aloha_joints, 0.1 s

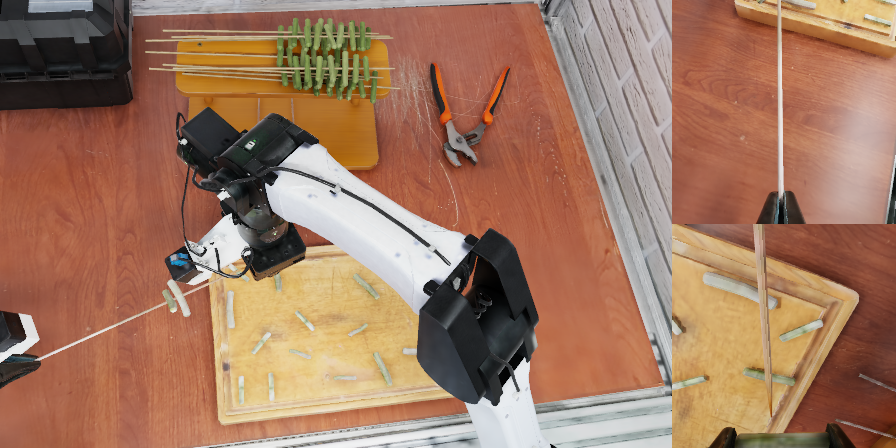R joints 46 123 110 -77 1 -71, 293 -3 104, 0 0 -100, 90 44 0, 46. L joints 35 61 34 -71 44 102, 158 268 104, 30 -64 -71, -90 -43 0, 1. Camera -4 -5 872, 40 -11 -91, -5 -99 10
[0.608, 1.060, 0.585, -1.241, 0.776, 1.787, 0.01, 0.810, 2.150, 1.921, -1.335, 0.010, -1.232, 0.52]

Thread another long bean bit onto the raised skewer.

[0.608, 1.060, 0.585, -1.241, 0.776, 1.787, 0.00, 0.810, 2.151, 1.911, -1.329, 0.010, -1.228, 0.48]
